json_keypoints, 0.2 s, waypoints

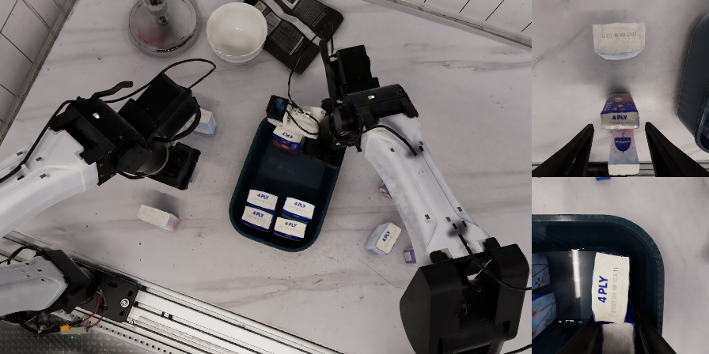R 382 0 50, 0 34 -94, 100 -2 -1, 31. L 253 214 92, 16 1 -99, -2 -100 -1, 68. Camera 145 0 751, 20 7 -98, 34 -94 0
{"right": {"points": [382.4, -41.7, 162.4, 356.4, 0.2, 50.0, 407.7, -0.8, 49.5]}, "left": {"points": [233.9, 212.8, 210.1, 251.6, 169.7, 91.1, 253.5, 257.5, 92.0]}}

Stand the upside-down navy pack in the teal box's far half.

{"right": {"points": [382.3, -42.2, 207.1, 357.3, 0.1, 94.5, 409.4, -0.9, 94.6]}, "left": {"points": [236.8, 213.9, 191.1, 255.1, 169.9, 72.3, 257.7, 258.7, 73.1]}}
